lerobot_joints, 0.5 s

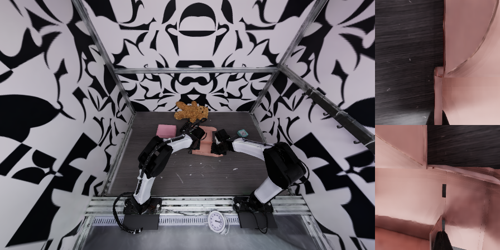R joints 26 100 55 -26 -7 35, 320 -132 33, 24 25 -94, -12 -95 -28, 0. L joints -42 121 83 -33 -10 -32, 364 16 30, 35 -8 -93, -14 -99 3, 5. Camera -48 65 802, 62 -1 -78, -1 -100 0
{"right_j1.pos": 25.6, "right_j2.pos": 100.4, "right_j3.pos": 55.4, "right_j4.pos": -25.6, "right_j5.pos": -6.7, "right_j6.pos": 35.3, "right_grip.pos": 0, "left_j1.pos": -42.5, "left_j2.pos": 120.6, "left_j3.pos": 83.5, "left_j4.pos": -32.7, "left_j5.pos": -10.4, "left_j6.pos": -32.3, "left_grip.pos": 6}

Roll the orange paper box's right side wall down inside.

{"right_j1.pos": 25.2, "right_j2.pos": 96.5, "right_j3.pos": 60.6, "right_j4.pos": -35.7, "right_j5.pos": -6.1, "right_j6.pos": 35.1, "right_grip.pos": 0, "left_j1.pos": -42.3, "left_j2.pos": 121.5, "left_j3.pos": 83.5, "left_j4.pos": -32.2, "left_j5.pos": -9.7, "left_j6.pos": -33.2, "left_grip.pos": 2}
